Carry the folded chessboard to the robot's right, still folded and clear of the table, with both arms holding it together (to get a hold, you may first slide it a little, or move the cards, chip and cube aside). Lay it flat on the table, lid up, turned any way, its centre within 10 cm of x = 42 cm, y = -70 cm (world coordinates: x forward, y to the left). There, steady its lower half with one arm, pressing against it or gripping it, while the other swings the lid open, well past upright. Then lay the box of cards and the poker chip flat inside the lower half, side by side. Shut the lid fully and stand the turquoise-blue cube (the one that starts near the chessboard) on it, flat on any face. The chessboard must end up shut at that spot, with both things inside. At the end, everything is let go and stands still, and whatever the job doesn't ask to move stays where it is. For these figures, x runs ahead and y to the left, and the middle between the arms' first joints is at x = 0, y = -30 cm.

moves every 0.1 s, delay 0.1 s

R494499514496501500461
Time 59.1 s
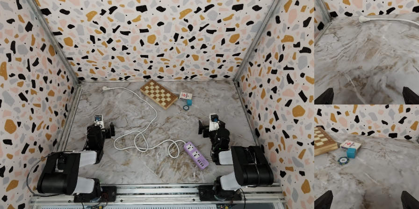C555 R570717373492527596599494510095 L419723370488542590599507510095

R488498527491502501461
R485496535489503501480
R487499538487505502500
R489511535482506502500
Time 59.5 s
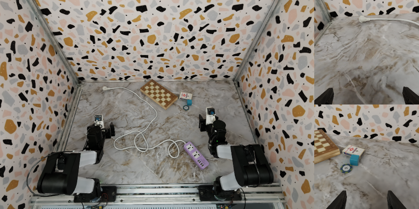C555 R565712383492530595599494510057 L419723370488542590599507510095

R490517531481506502500
R489515531481506501500
R488513532481506501500
R488512530482506501500
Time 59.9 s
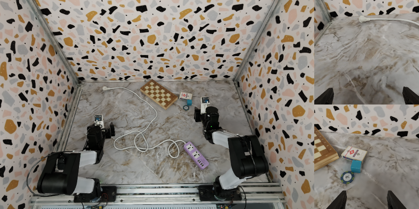C555 R560714396495544589600497508057 L419723370488542590599507510095

R488513531482506501500
R489516528482506501500
R489517526482505501500
R494515515486504501500
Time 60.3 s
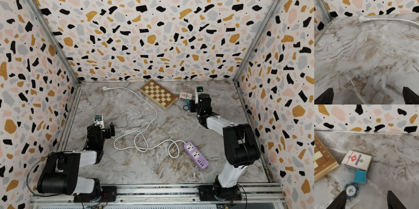C555 R555715408497556583600498505057 L419723370488542590599507510095

R495514511487504501500
R496513509489504500500
R494510513490504500500
R494508511492503500500
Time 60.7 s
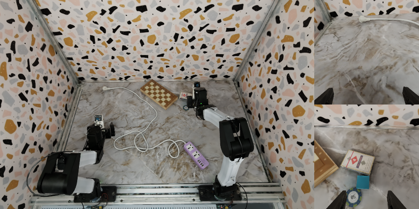C555 R553717413498564577600499503057 L419723370488542590599507510095

R495507509493503500500
R497507507494503500500
R497507507494503500500
R497506507495502500500
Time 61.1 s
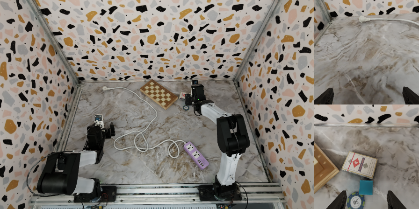C555 R551718415499567574600500502057 L419723370488542590599507510095

R496505508495502500500
R497504506496502500500
R498504504497502500500
R499504501498502500500
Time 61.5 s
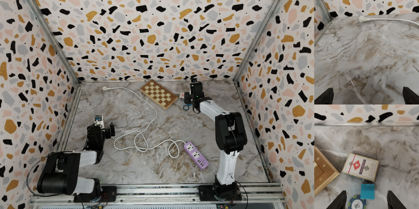C555 R551719417499569572600500501057 L419723370488542590599507510095

R499503501
R499503502
R499503502
R499502502
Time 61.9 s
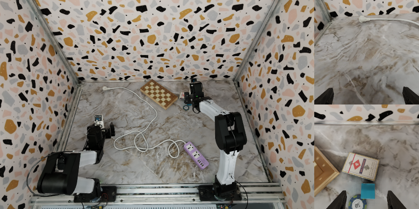C555 R550719417500570571600500500057 L419723370488542590599507510095

hold
hold
hold
hold
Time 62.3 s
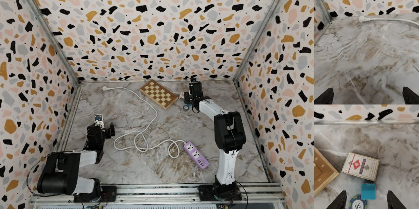C555 R550720418501570571600500499057 L419723370488542590599507510095

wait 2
R501514500
R501525501
R501527501
R502530499
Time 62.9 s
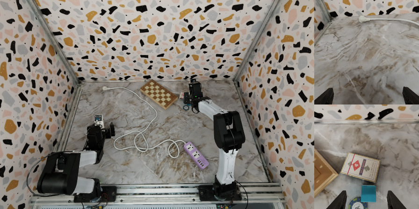C555 R550724418501571571600499499057 L419723370488542590599507510095

R502526499
R502521500
R502518500
R502512500
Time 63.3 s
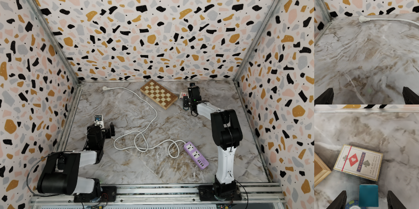C555 R550731418501571570600499499057 L419723370488542590599507510095

R502510500
R502510500
R503513499
R503516497
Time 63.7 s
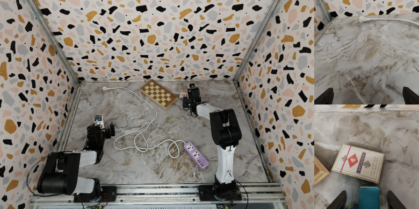C555 R550733419501570571600500499057 L419723370488542590599507510095

R502516497
R502513497
R502509498
R502507497
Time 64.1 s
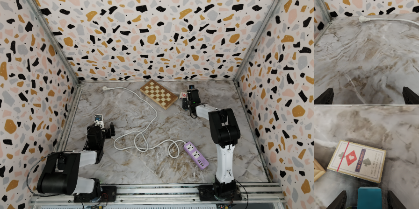C555 R550736419501570571600500499057 L419723370488542590599507510095

R502506497
R503506497
R503507496
R503507496
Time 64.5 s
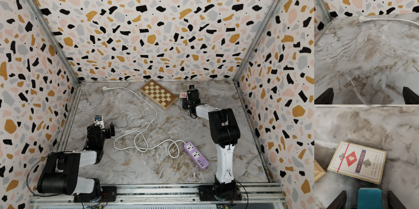C555 R550736419501570571600500499057 L419723370488542590599507510095

R501506496
R500502499
hold
hold
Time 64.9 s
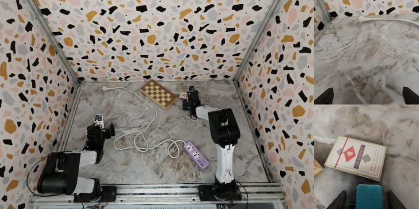C555 R550737418501570571600500499057 L419723370488542590599507510095

hold
R500500499499500500495
R500501499499500500495
R500501499499500500492
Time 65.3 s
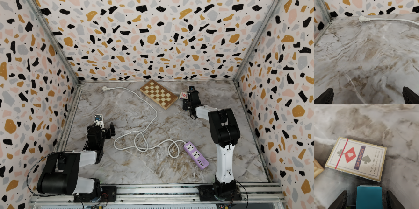C555 R550737418501570571600500499052 L419723370488542590599507510095

R500501499499500500492
R500500499499500500492
R500500499499500500492
R500500499499500500492
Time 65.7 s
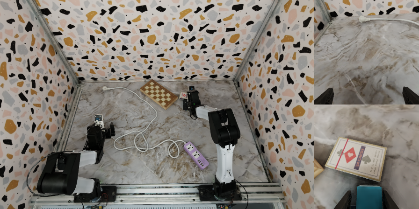C555 R550737418501570571600500499040 L419723370488542590599507510095

R500500500499500500492
R500499500500500500492
R500499501500500500492
R500498502501500501492
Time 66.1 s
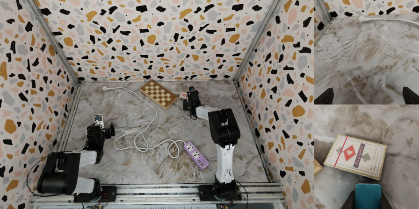C555 R551738417501571570600499499029 L419723370488542590599507510095

R500498502501500501492
R500498502501500500495
R500498502501500500495
R499479501501500500506
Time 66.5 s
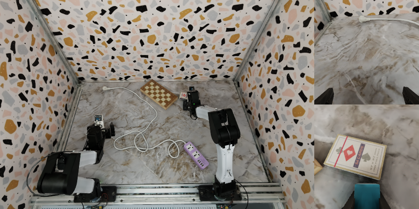C555 R551738417501571570600499499028 L419723370488542590599507510095

R498460501
R485456496501504501500
R472453492502507501500
R466459489503509501500
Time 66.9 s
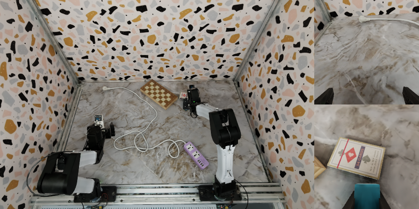C555 R548732417502572569600499497028 L419723370488542590599507510095

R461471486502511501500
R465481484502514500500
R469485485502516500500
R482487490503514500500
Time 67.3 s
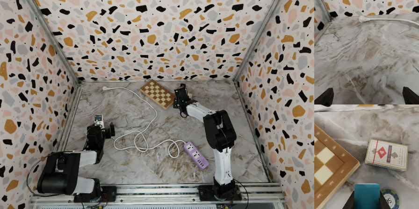C555 R532726413505572569600500492028 L419723370488542590599507510095

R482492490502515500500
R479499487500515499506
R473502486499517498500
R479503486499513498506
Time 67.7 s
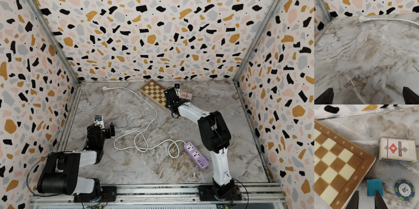C555 R522724411511571570598502482022 L419723370488542590599507510095

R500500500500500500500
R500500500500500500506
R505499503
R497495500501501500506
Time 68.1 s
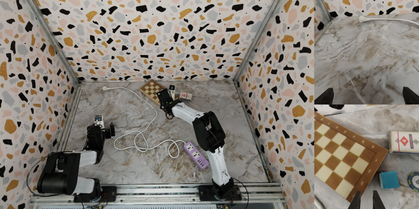C555 R519725410512571569598503480017 L419723370488542590599507510095

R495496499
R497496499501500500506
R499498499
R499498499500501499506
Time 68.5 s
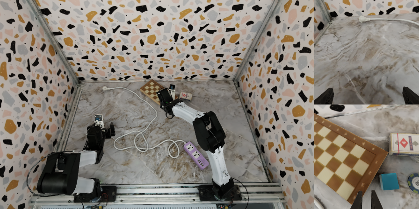C555 R518724410511571569598503481012 L419723370488542590599507510095

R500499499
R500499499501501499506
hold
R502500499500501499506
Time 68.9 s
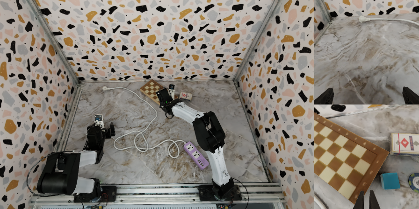C555 R517724410511571570598503481008 L419723370488542590599507510095

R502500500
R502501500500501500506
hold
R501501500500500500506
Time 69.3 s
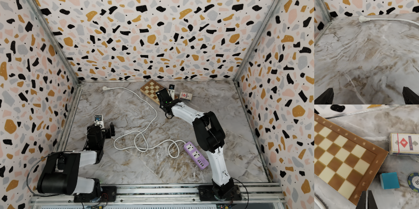C555 R517724410512571570598503480003 L419723370488542590599507510095

hold
R501501500500500500506
hold
R501501500500500500506
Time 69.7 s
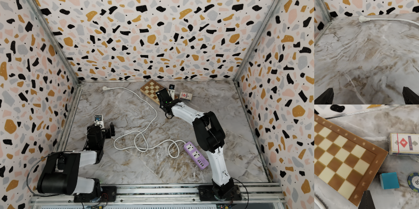C555 R518724410512571570598503480000 L419723370488542590599507510095

hold
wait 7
R508500502500498499540
R516501504500496498540
R522501506500494498527
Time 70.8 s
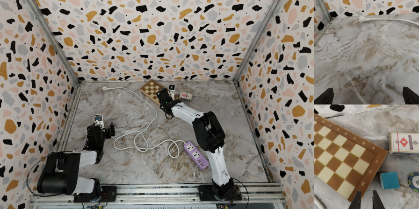C555 R519726409513571569598501481039 L419723370488542590599507510095

R524495509501493499506
R515487510502494501500
R507481509504493502500
R502479509505493503500
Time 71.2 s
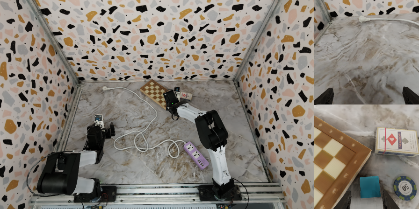C555 R528731411514573567598497482044 L419723370488542590599507510095

R502481507504493503500
R502482507504494503500
R502484506503495503500
R499486505503496503500
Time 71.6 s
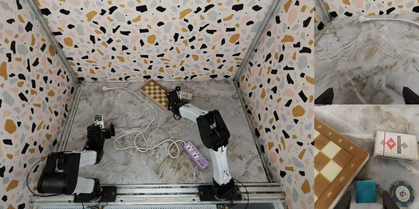C555 R530732412512572568599497486044 L419723370488542590599507510095

R496488504503496503500
R496488504504497503500
R496489503503497503500
R496487503503498503500
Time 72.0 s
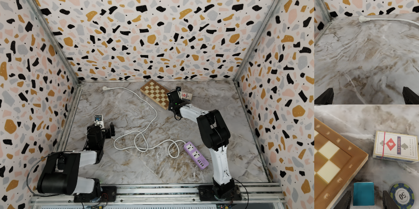C555 R530732412511572569599497487044 L419723370488542590599507510095

R496486503503498503500
R497486503502498502500
R497487503502498502500
R497487502502498502500
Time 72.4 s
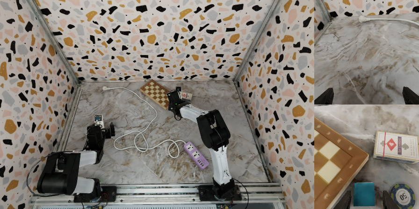C555 R530732412510572569599498488044 L419723370488542590599507510095

R498488502502498502500
R499490502
R500494502
hold
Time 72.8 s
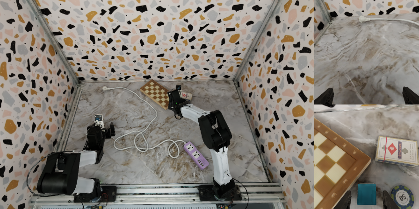C555 R529728413507570571599500490044 L419723370488542590599507510095

R500503500
R500503500
R500502500
R500503500
R500502500
R500502500
R500502500
R500502500
R500502500
R500507500
R500513500
R500517500
R501521500499501500500
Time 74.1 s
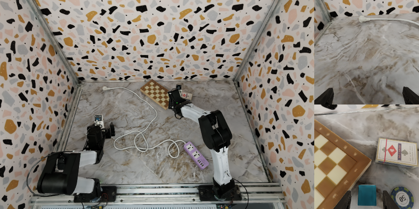C555 R529728414507569572599501490044 L419723370488542590599507510095

R501524498
R502526498497501499500
R502525497498501499500
R502525498
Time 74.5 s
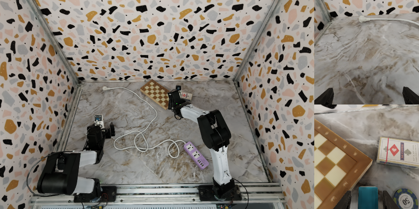C555 R529731414507569572599501490044 L419723370488542590599507510095

R502523497
R502520498
R503517497
R502515498
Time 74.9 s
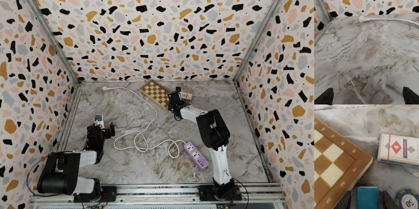C555 R529733414507569572599501490044 L419723370488542590599507510095

R503515497498501499500
R503515497497501499500
R503515497497501499500
R503514497497501499500
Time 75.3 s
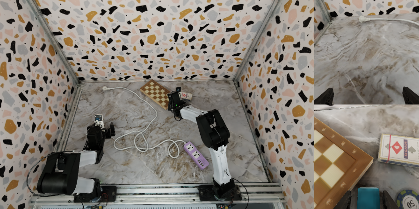C555 R529734414507569572599501490044 L419723370488542590599507510095

R502510497
R501504498
hold
hold
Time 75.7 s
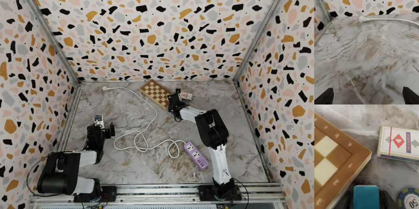C555 R529737413508571570599500490044 L419723370488542590599507510095

hold
R500499500500501500495
R500499500500501500495
R500499500500500499492
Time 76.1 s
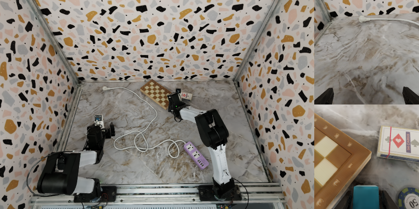C555 R529737413508571570599500489040 L419723370488542590599507510095

R500499500500500499492
R500499500500500499492
R500498500500500499492
R500498500501500499492
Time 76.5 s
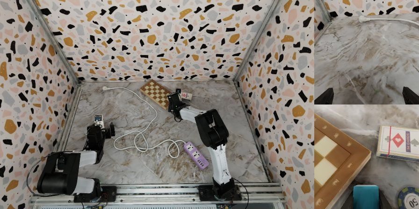C555 R529737413508571570599500489029 L419723370488542590599507510095

R500498501501500499492
R500498501501500500495
R500498501500500500495
R498479500500500500506
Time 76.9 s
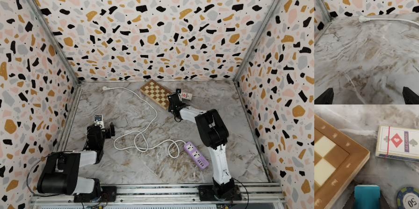C555 R530737413509571570599500488028 L419723370488542590599507510095

R497459499
R485456495501504501500
R473455490503508502500
R465461486504510502500
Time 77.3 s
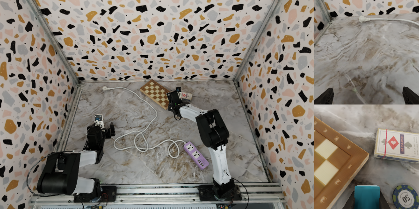C555 R527731413512572569599498485028 L419723370488542590599507510095

R461474481502512502500
R465484480501515502500
R469494481500518501500
R483506484498515499500
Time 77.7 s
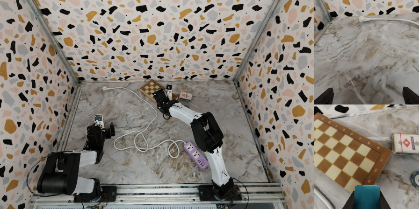C555 R511721408515569571597503477028 L419723370488542590599507510095

R485514481496515498500
R482513479496516498500
R474507481498518499500
R483517485499514499500
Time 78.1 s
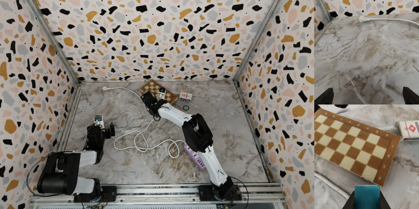C555 R501724405523570567594503465028 L419723370488542590599507510095

R496531487498510497500
R514538494497508496500
R521537503498507496500
R521528507499505497500
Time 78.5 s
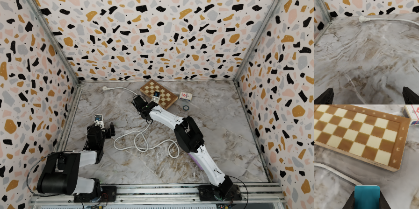C555 R497732402528571565592501460028 L419723370488542590599507510095

R517518510500503498500
R516510512
R518508513
R522508514
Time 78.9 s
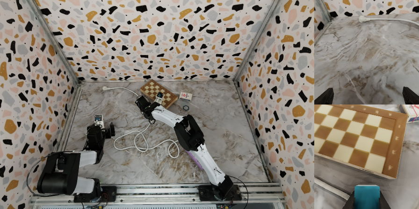C555 R502735405529571565590502457028 L419723370488542590599507510095

R525506515
R525503517
R523501517
R516499512
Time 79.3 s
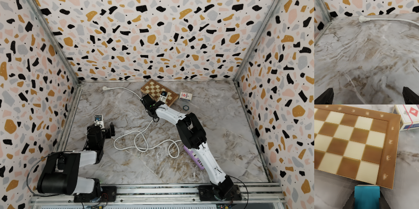C555 R509737410532570564590500456028 L419723370488542590599507510095

R507496507
R500493502
R493491497
R490489496
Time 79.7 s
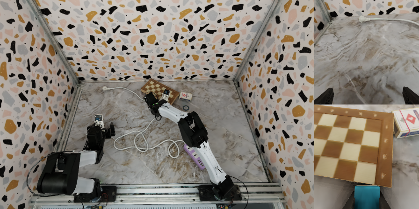C555 R511737412532570564590499456028 L419723370488542590599507510095

R489488495
R489490494
R490493492
R491494492
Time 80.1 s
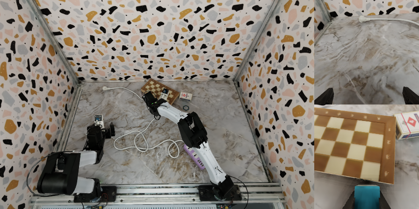C555 R509735411531570564590499457028 L419723370488542590599507510095

R492493493
R494494495
R496496496
R499499497
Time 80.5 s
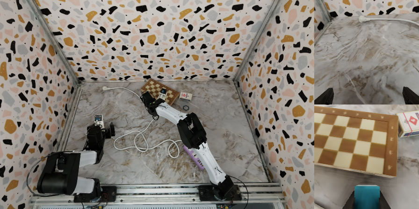C555 R506733410530570564591500458028 L419723370488542590599507510095

R500500498
R500500498
hold
hold
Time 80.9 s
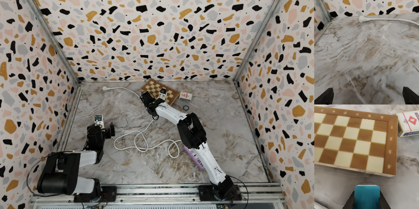C555 R507733410531570564590500457028 L419723370488542590599507510095

hold
hold
hold
hold
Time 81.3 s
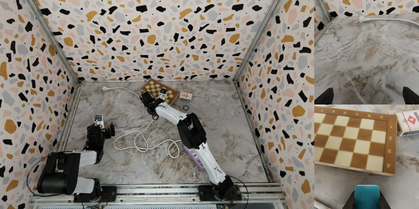C555 R506732409531571564590500457028 L419723370488542590599507510095

hold
R491501505500492500500
R482501510500484500500
R473501515501477500500
R468502516500473500500
